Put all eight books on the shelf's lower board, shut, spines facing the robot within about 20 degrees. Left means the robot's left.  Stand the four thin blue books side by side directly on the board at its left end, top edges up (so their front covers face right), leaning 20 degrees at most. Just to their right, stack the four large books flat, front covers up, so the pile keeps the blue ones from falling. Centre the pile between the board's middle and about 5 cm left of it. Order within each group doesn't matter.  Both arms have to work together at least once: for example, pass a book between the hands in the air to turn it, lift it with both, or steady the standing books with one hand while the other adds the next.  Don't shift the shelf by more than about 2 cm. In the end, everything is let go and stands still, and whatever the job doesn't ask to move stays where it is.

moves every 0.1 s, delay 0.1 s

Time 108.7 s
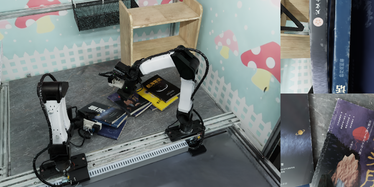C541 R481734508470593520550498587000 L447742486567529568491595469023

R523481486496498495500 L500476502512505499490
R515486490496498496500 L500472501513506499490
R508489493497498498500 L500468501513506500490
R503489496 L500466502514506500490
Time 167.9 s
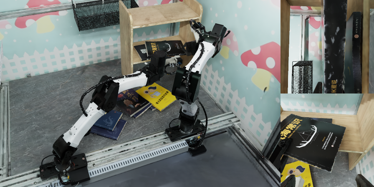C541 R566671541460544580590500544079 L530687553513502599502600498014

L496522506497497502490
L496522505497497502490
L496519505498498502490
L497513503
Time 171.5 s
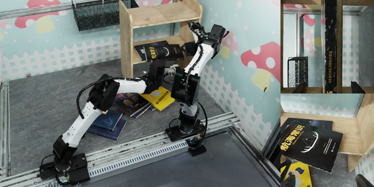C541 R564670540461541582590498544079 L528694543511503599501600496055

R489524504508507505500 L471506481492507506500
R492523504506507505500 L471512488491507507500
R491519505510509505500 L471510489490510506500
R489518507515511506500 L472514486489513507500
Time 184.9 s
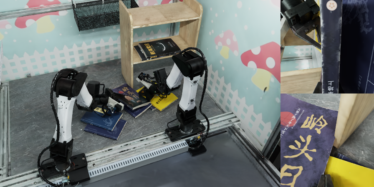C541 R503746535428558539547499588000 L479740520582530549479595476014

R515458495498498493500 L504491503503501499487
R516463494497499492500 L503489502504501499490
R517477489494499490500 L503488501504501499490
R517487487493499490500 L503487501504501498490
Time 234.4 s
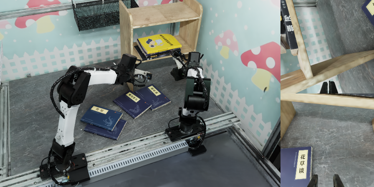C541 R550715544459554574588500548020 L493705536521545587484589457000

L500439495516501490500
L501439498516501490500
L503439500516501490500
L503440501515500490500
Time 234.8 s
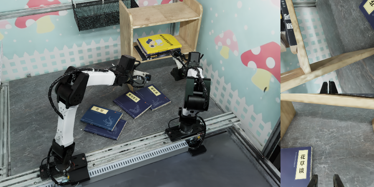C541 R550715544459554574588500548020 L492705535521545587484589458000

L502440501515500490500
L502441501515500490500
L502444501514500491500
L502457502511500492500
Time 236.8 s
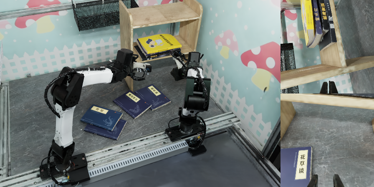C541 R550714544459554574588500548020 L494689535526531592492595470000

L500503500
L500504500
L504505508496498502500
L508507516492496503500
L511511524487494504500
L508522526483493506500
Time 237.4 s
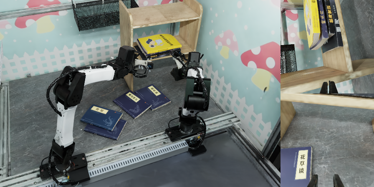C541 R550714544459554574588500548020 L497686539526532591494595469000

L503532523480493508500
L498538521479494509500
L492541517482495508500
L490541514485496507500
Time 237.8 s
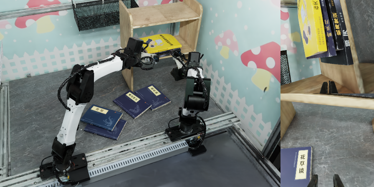C541 R550714544459554574588500548020 L502687548521542588494591458000

L492543506489498506500
L496542502492499505500
L499537500494500504500
L501537501495500503500
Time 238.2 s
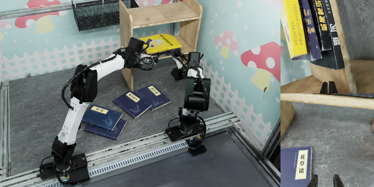C541 R550714544459554574588500548020 L500695551517550585492587451000

L504531506496500502500
L507526509497500502500
L509521511497500502500
L509516511497501502500
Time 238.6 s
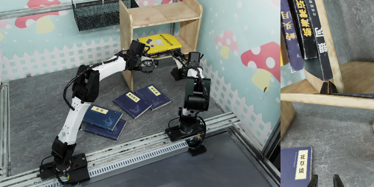C541 R550714544459554574588500548020 L501699553516550585492586450000

L507516508496501503500
L506516506497501502500
L508516507498502501500
L509516509
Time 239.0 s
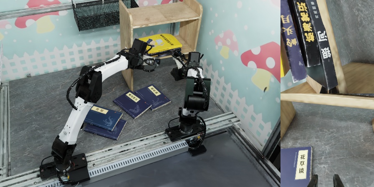C541 R550714544459554574588500548020 L503699554515552584492586449000

L510516510498502501500
L510516508497502501500
L508516504497502502500
L506516501497503502500
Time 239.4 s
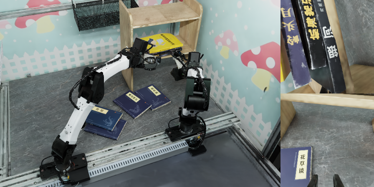C541 R550714544459554574588500548020 L504699558514550585493586450000

L506516499497503502500
L506516499497503502500
L506517499497503502500
L506516499497503502500
L506516499497503502500
L505516499497503502500
L505516498497502502500
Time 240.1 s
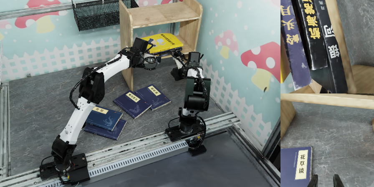C541 R550714544459554574588500548020 L504699559514550585493586450000

L504516498497502501500
L504515498496502501500
L504515497496502501500
L503515497496502501500
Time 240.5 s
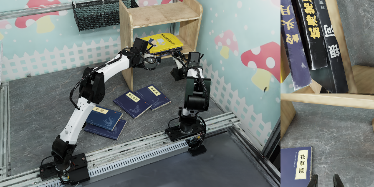C541 R550714544459554574588500548020 L504699559514550585493587451000

L503515496496502502500
L503515496496502502500
L505515499496502502500
L508515502496502502500
L502503497496502502500
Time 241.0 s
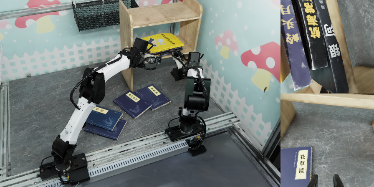C541 R550714544459554574588500548020 L505699560515549586492587451000

L494492489495501502500
L485487475496501502500
L480482464497501502500
L474478453498501502500
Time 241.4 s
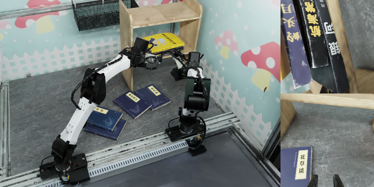C541 R550714544459554574588500548020 L505699559517550585492587451000

L473473452
L475470462503499500500
L474471467502494492514
L471469470501489484506
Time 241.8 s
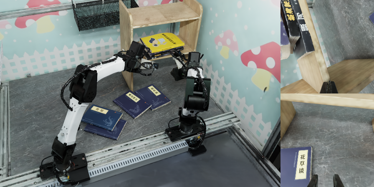C541 R550714544459554574588500548020 L501701544518556581486583445002

L469463469501484477500
L470458469502482473500
R491500496499498499500 L471459470502481471506
R483500492498496498500 L472464470501480471506
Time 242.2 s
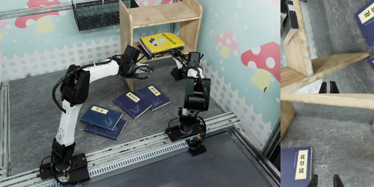C541 R550714544459554574588500548020 L494702534519560578503579439003

R476500489497495497500 L472470471500480471506
R475502486495496496500 L472473471499480472500
R478503486494497496495 L472475471498480472505
R480502487493498496495 L472475472499479472500
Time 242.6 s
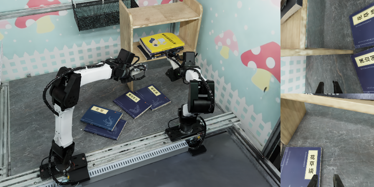C541 R541714540454555570583497556019 L488702524520561577530571436010

R481500488494499496495 L473477472498479472500
R480497489494499497500 L473479473498479473500
R480493490496499497500 L473481474498479473505
R480491490496499497500 L473484474497479474505
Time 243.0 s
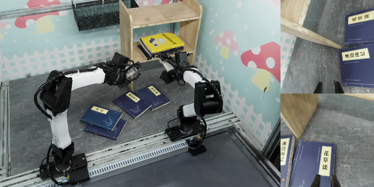C541 R533716535452561563578498562014 L483703515522563575554556437014

R480492490496499496500 L474486474497479474506
R480492490496499496500 L475487475497479475500
R481493491496500496500 L474490475496478476500
R481495491496500496500 L474491476496478476500
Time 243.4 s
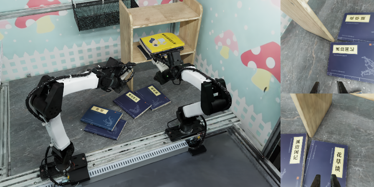C541 R524715531449565557573497568014 L478705506523564573574537444020

R481495491496500496495 L474494476495478476505
R481495491496500496495 L474496476495478477505
R480494491496500496500 L474498476494478478506
R480494491497500496500 L475499477494478478500
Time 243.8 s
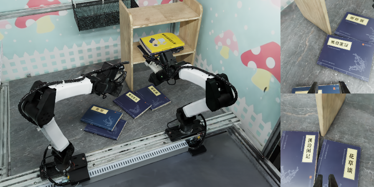C541 R516715526449569551568497573008 L474707499525565572589515456026

R480494491497500496500 L474501477494478479500
R480494491497500496500 L475503477494478479500
R480493491497500496500 L476504478493478480505
R479493491497499496500 L476505480493478480505
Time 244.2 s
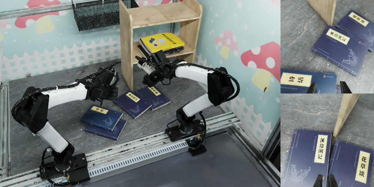C541 R508715521448573545564497577008 L469710492526566570596493472029

R479493491498499496500 L476506481493477480506
R479494490498499496500 L476507481493477480500
R479494489498500496500 L477508482493477481500
R479494489497500496500 L478508482493477481500
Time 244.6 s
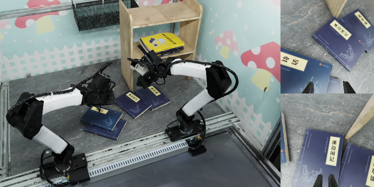C541 R500715517448576540559497581008 L466715486526568568596472491036

R478494490498500496491 L479510483492477481505
R478495490498500496491 L479510484492477482505
R478495489498499496500 L479511485492477482506
R479495489498499496500 L479512486492476482500
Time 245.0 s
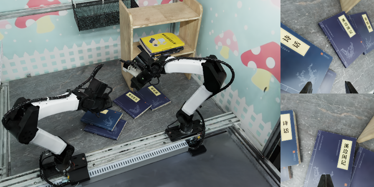C541 R492714512449579535554497584000 L463719481527570566588455512041

R478495489498499496500 L480513487492476483500
R478496488498499496500 L481513488492476483500
R478498488498499496500 L482514490493476483505
R478498488498498495500 L482514490493476483505
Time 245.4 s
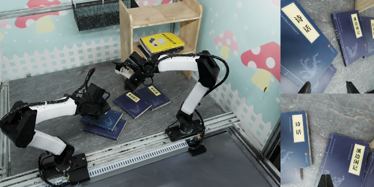C541 R484714507450581530549499587000 L461725476527573563575443534045

R478499488498498495500 L484513493493476483506
R478500488498498495500 L485511495494475483500
R479503488498497494500 L487511498495475483500
R479505488497497493500 L486512499495475483500
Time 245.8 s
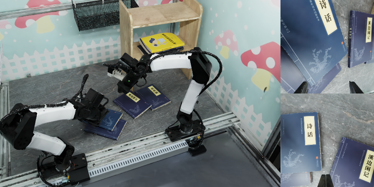C541 R476715502451584525544499590000 L459731473527576559558438553051

R481510492497496493500 L488509501496477485500
R485514494497495492500 L489507502497479487500
R491518497498496494500 L490502504499484491500
R493518498498497496500 L490501504501488494500
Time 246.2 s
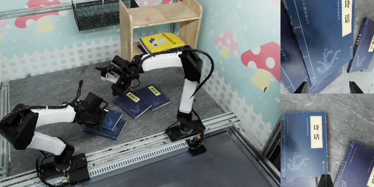C541 R470719500456588520540499591000 L458736471527577557538437567051

R494515499 L489500504502490497500
R494514500 L489499503502492499500
R496515499 L489499503502493500500
R498516499 L489499503503494501500
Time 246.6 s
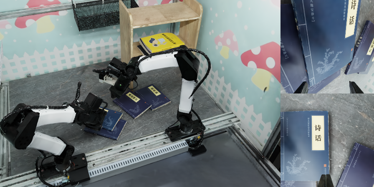C541 R468723500456588519539500592000 L458737472528577557532436570051

R498516499 L489498503503494501500
R499516499 L488498503503495501500
R499516500 L488498503503495502500
R499514500 L489498503503495502500
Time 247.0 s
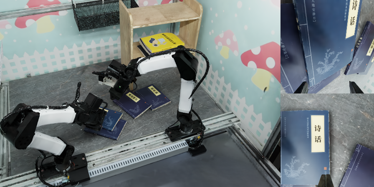C541 R467725500456588518539500592000 L458737472528577558530436571051

R499511499 L492498503503496502500
R500509498 L493499502502497502500
R501508498 L496500501
R502508498500499497500 L498500500
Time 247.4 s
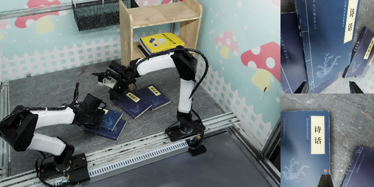C541 R466727500456588518539500592000 L456736472525575561528434570051

R503508498500499497500
R503507499
R502505500
R501502500
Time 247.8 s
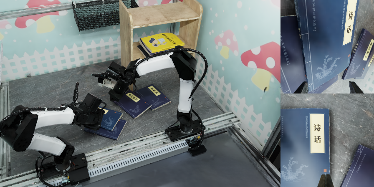C541 R467728500457588518538500592000 L455736473524575561528434570051

hold
hold
hold
R499515500 L500503500
R496529501 L500505500
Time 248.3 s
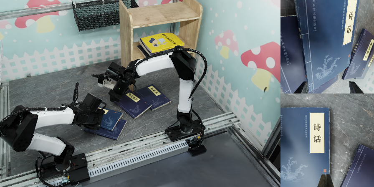C541 R467729500457589518538500592000 L455736473524575561528434570051

R496532501 L501505500
R492533501 L503507502501500499500
R488527502502499504500 L504508504502500498500
R487519503502499505500 L504507505503500498500
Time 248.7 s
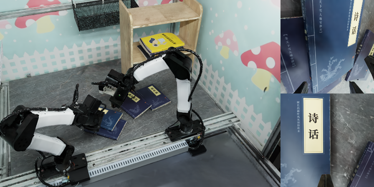C541 R468740500461591517538499593000 L455739472523576560529435571051

R491517502502500504500 L505505506504500498500
R493514502501500504500 L506504507504500497500
R495510501501500504500 L505502507504499498500
R498510501 L505501506503500498500
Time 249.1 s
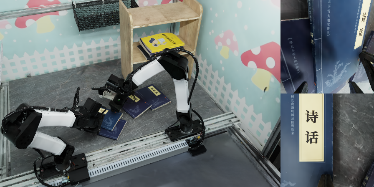C541 R467747500460590517537499593000 L455742472523576561528435571051

R499510501 L505499507504500498500
R500509501 L505499506503500498500
R502510500 L504499504
R505512499 L504498504
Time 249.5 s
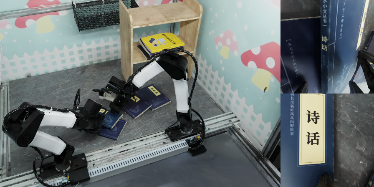C541 R466749500457588518537499593000 L455743472524575562527434570051

R507514498 L503498504
R509516498 L503498503
R512518496498500496500 L502498503
R515520494498500495500 L502498502
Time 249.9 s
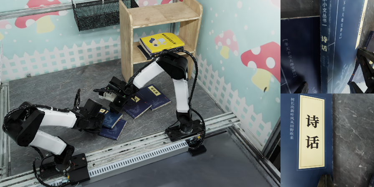C541 R465749501454586520537499593000 L455743473524574563527433569051

R516520493497500494500 L502499502
R517520494497500494500
R517520494496500493500
R518520493496500492500
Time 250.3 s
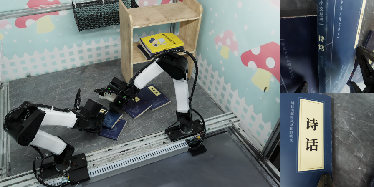C541 R464749501451585521538498593000 L456743473524574563527432569051

R518520493496499492500
R518520492496499492500
R518520493496500492500
R518520492496500492500
